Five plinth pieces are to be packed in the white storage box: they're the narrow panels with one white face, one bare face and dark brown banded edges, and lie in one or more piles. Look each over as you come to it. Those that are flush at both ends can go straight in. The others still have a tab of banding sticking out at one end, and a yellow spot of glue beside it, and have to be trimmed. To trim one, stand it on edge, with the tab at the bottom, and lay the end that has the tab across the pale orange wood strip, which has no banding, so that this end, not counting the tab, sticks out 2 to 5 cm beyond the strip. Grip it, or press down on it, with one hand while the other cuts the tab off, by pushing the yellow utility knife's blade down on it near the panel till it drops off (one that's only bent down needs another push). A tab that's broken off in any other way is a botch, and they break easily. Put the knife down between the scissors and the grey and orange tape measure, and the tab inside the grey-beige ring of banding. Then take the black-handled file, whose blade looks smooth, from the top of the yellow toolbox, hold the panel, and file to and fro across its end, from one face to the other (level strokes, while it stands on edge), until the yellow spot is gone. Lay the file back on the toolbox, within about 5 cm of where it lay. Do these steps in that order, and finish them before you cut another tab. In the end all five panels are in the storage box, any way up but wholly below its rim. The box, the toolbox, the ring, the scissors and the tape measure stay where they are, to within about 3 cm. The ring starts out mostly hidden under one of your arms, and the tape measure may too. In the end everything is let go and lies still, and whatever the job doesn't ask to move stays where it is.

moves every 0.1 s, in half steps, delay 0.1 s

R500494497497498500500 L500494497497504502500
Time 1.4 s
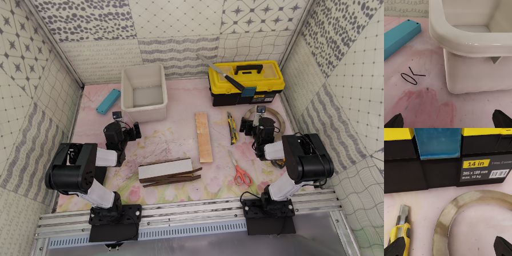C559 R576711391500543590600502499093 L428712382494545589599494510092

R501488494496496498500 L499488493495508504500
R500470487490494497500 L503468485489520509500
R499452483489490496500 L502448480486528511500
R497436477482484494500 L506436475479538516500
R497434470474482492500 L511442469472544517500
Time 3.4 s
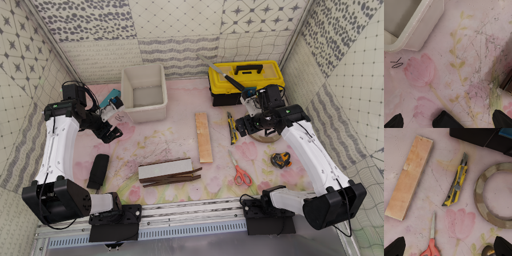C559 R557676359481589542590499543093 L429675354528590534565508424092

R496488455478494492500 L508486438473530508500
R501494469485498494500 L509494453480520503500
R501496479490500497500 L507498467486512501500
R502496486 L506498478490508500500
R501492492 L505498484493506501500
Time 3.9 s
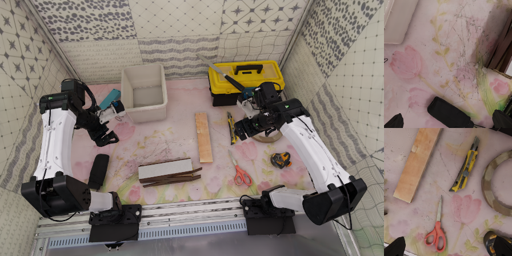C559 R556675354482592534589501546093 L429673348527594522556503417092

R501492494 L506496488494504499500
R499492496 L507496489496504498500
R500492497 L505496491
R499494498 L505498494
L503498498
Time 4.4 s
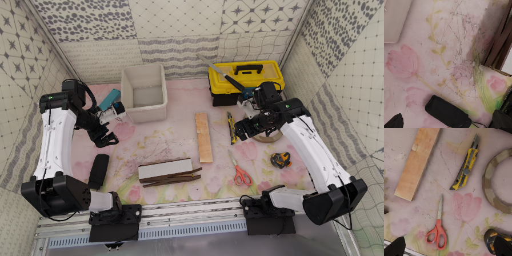C559 R556674353482593533589501545093 L429673347528594520555501416092

hold
hold
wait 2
R486504495500494500500
R474508490501490502500
R448514479501482502500
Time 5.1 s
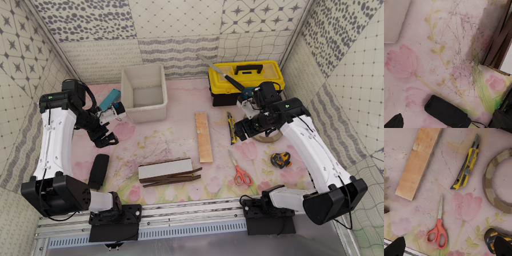C559 R554674352481593532588501548093 L429673347528594519554501416092

R433522473502476503500
R433526473502476503500
R433526473504476505492
R430522476505476506492
R422524475506474508500
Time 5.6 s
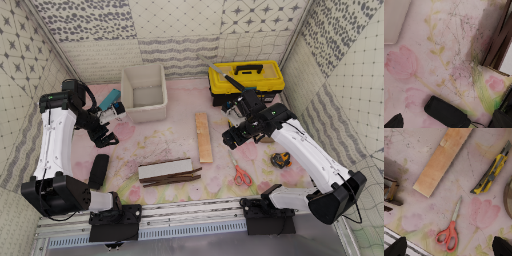C559 R540678345475593527577502564086 L430673347528594520554501416092

R445518485505484506500
R443522486504484505500
R436524484504480505500
R420532476504474505500
R442526484502482503500
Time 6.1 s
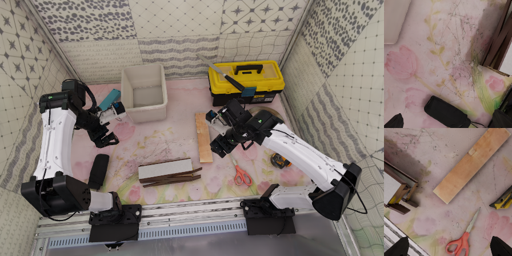C559 R527681340469592524565502576086 L430673347528594520554501416092

R441524486502480506500
R435524482503476508500
R423528473503472508500
R418532470502466506500
R415530470503460508500
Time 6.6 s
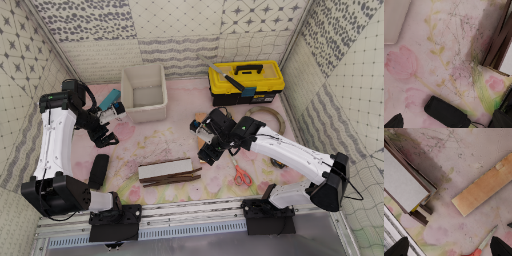C559 R515685334464591520552502585086 L430673347528594520554501416092

R433522479503466508500
R434518480505462509500
R436514479506458511500
R445510482505464509500
R448510482503460510500
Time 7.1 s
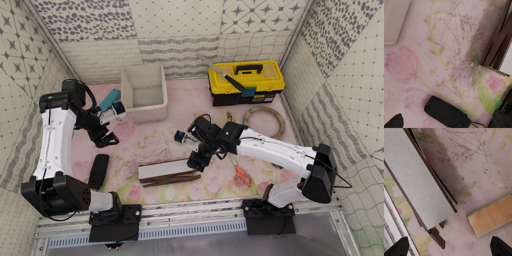C559 R504691330460591512532502595086 L430673347528594519554501416092

R452506487504458512500
R456502489504462512500
R460506491504460512500
R464506490504460512500
R468508492503462510500
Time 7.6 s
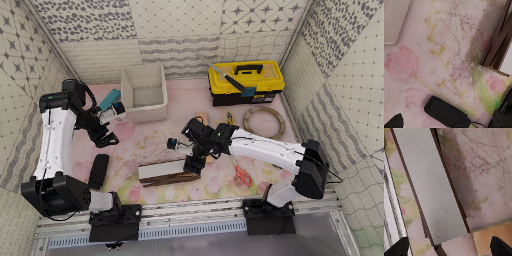C559 R498693328456590504513501599086 L430673347528594519554501416092

R474504495503468510500
R478504497501470512500
R478504497501468512500
R479506499501468512500
R482508499502472509500
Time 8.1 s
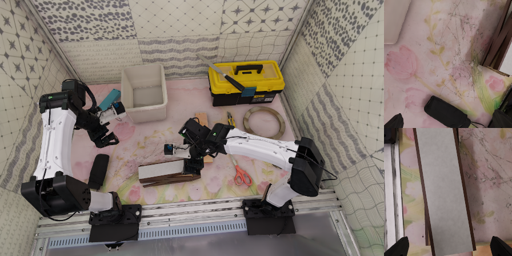C559 R495696326454589497495501600086 L430673347528594519554501416092

R483504501502474509500
R486498501500482510500
R487496503499488508500
R491496502499492508500
R492496503498494507500
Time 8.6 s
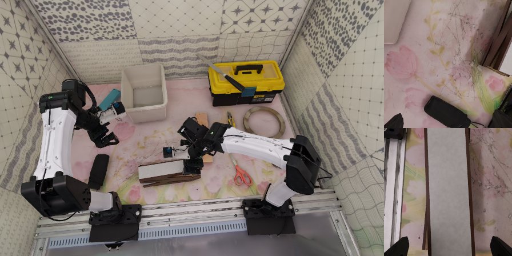C559 R494697326453588493486500599086 L430673347528594519554501416092

R492496503499494506500
R492496503499496506500
R494498502499496506500
R496498501
hold
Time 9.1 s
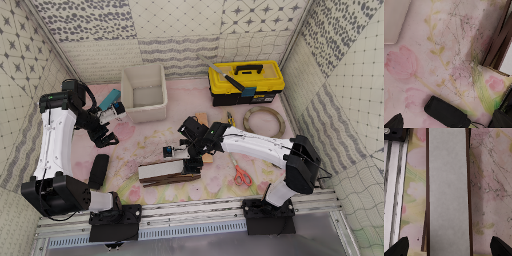C559 R493696326451587492484500599086 L430673347528594519554501416092

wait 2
R502504499
R502504499
R502504499
R502504499
R502504499
R502504499
R502504499
R503502500
hold
R502502499
R502502499
hold
R503502500
hold
R496510498
R490516497
R482528496
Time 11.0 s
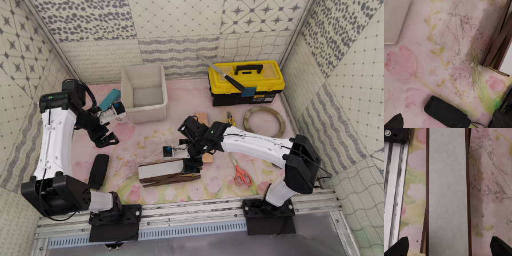C559 R493697326451587492484500599086 L430673347528594519554501416092

R475532497
R475524497
R476520498502500503500
R476514501
R477516500
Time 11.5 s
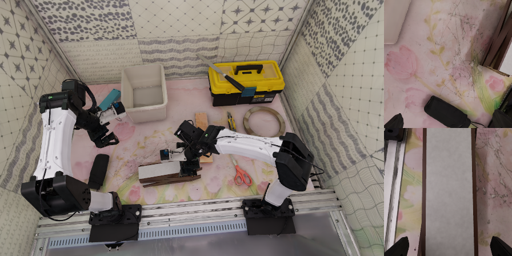C559 R490703326452587491483501599086 L430673347528594519554501416092

R482512499
R487510500
R487510500
R486512498
R488512497
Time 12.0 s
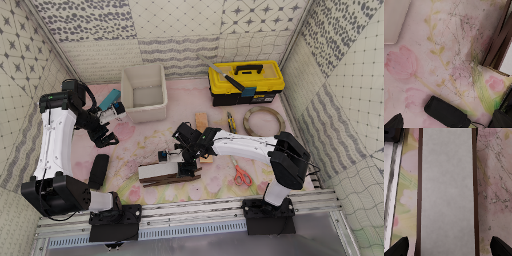C559 R488705326451587491483501598086 L430673347528594519554501416092

R489510499
R490508500
R490504500
R493504501
R494502499
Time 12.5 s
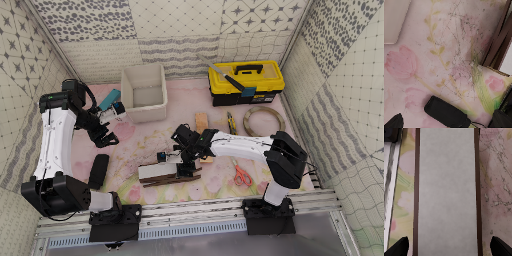C559 R487707326451587491483501599086 L430673347528594519554501416092

R494500499
R496500498
R496500498
hold
hold
hold
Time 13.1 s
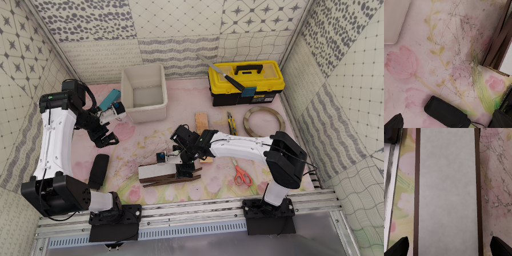C559 R486707325451587492483500599086 L430673347528594519554501416092

hold
hold
hold
R500500500499498498460
R500500500499500498460
R500500500500500500460
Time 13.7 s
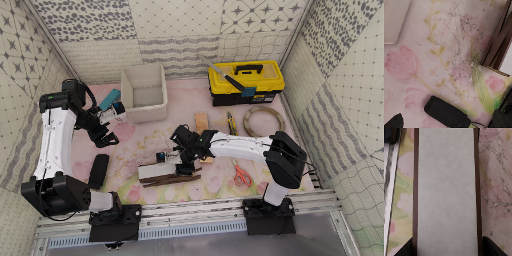C559 R486707325451587491483500599060 L430673347528594519554501416092

R500498500500500500460
R501498502500500500460
R501498502500500500460
R501492502 L516504498496500498500
R501484502 L532506495492500493500
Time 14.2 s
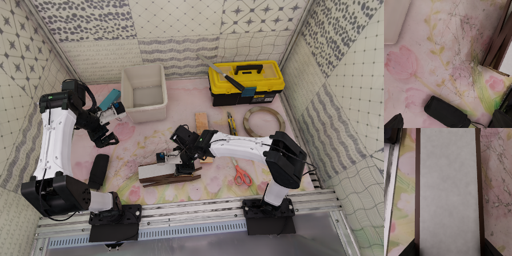C559 R486707325451587491483500599060 L430673347528594519554501416092

R501470502 L559516494489500489500
R503458500 L575524495486498483500
R502450499 L582530494484496479500
R504444502504498505490 L585528502487494477468
R505438504506498508490 L587526508489494476468
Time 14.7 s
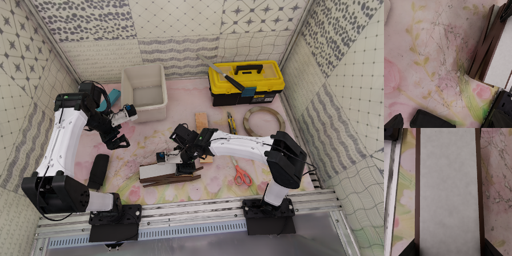C559 R488706325455589491484502599060 L443677345536593510551490414079

R508432507509496511490 L593528511489494476481
R505434506510496513490 L568518513492492481500
R513434513515494516490 L570510509488494479500
R521436517520494520490 L578502505484494477500
R528440519523492520490 L585502502480498475500
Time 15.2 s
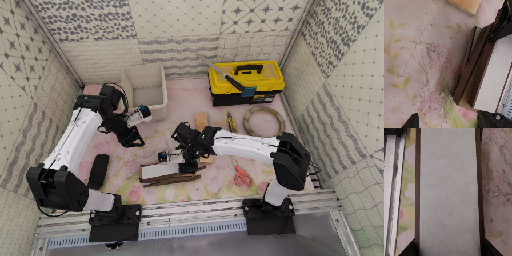C559 R491701325455589493482499598060 L457681345545589502549477416061

R541454524529492521490 L594496497473500472500
R546464530534490521490 L594488497471500469500
R537470527530490519490 L578480500476500473500
R531464534537488522490 L582482497474500470500
R528458539544486527490 L588486495471502467500
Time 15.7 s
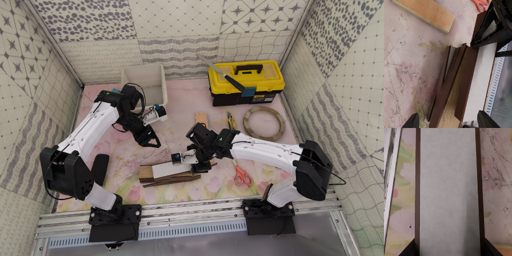C559 R502700327452588502478486597060 L472682343557581485543456421061

R519460534537488525490 L572488497479502473500
R517456535541488524490 L568486496476502473500
R513454536545486526490 L565480495477502470500
R509460531538490523490 L553480497480502475500
R510458533541490524490 L550486489483502478500
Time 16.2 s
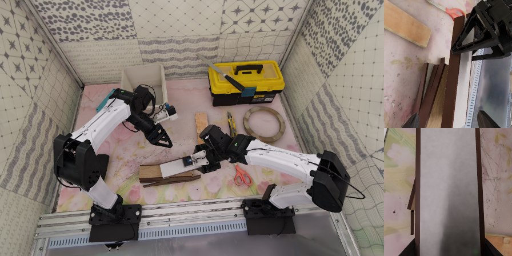C559 R511700330447584514473467591060 L484683341566569471533438429061

R503456533542488525490 L544486488486500483500
R502458532538490523490 L540486489491500485500
R501456530538490523490 L535498490493498488500
R493454531537492525490 L528506491494498492500
R495456529537492525490 L525510490495498494500
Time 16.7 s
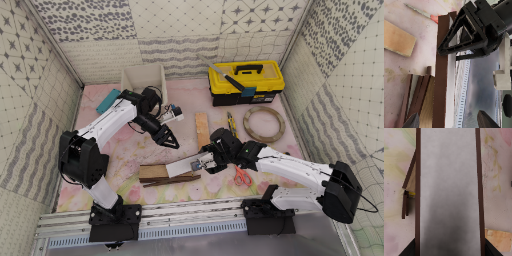C559 R514700332442578524470452583060 L490683339570563467529432433061

R494456528534494521490 L522506493498498494500
R492454529536492523490 L521504494498498494500
R494452528538492523490 L519502492498500494500
R494452528536494523490 L517498492499500493500
R491450525533494523490 L515498493499500493500
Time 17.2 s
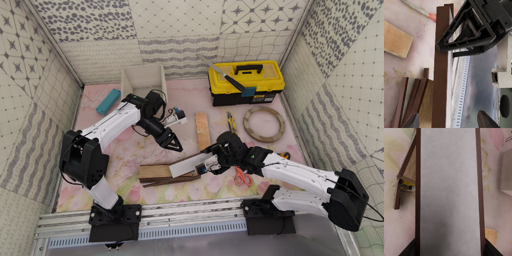C559 R517701334438572531468441574060 L493685338570562465529431434061

R487448525530496522490 L514498495
R487450523523496520490 L512494496
R486452521519498518490 L509492495
R485454519516498518490 L506492495
R484454515515498519490 L506492495
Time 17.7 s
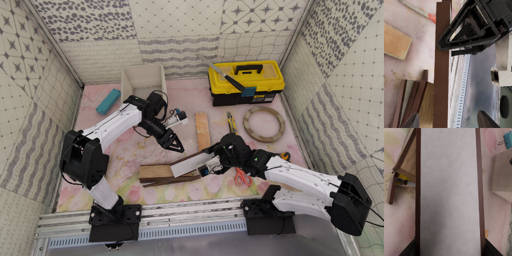C559 R517700335436569534468436570060 L494685337570562466529430435061

R484454515515500519490 L506492495
R485460514512500516490 L505492496
R487472510509498511490 L503490498
R492486506505498506490 L502492499
R496492501 L500494500
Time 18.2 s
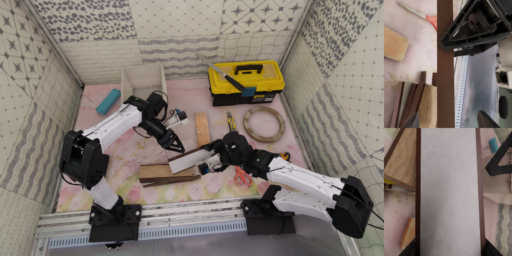C559 R516695337431562538473430566060 L494685337572560465528430435061

R497496500
hold
hold
hold
hold
